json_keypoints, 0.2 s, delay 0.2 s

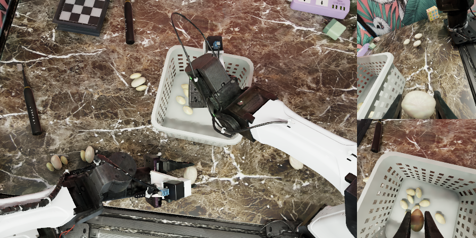R 341 -65 129, 63 17 -76, 9 -99 -14, 17. L 128 -23 112, 18 -91 -37, -92 -3 -39, 41. Camera -10 -7 883, 33 0 -94, -1 -100 -1
{"right": {"points": [265.4, -84.6, 220.0, 339.8, -46.6, 131.8, 343.1, -83.0, 126.7]}, "left": {"points": [105.9, 86.3, 156.2, 99.6, -24.1, 100.7, 155.4, -22.4, 124.0]}}

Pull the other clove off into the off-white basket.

{"right": {"points": [286.7, -79.3, 172.6, 367.4, -68.0, 83.9, 367.7, -88.0, 83.8]}, "left": {"points": [87.6, 29.5, 157.9, 121.6, -76.0, 110.9, 139.7, -71.3, 117.8]}}
